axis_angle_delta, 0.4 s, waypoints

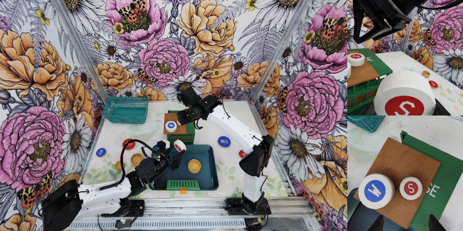R 368 0 260, 45 28 -85, 46 -89 -6, 51. L 208 34 230, 70 -72 0, -69 -68 25, 63. Camera -133 47 886, 64 1 -77, -1 -100 -2

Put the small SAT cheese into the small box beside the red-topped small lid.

right position: 0.4 -0.3 -1.3; rotation: -0.93 -0.16 -0.32 3.8; gripper: 5.1
left gripper: 5.3
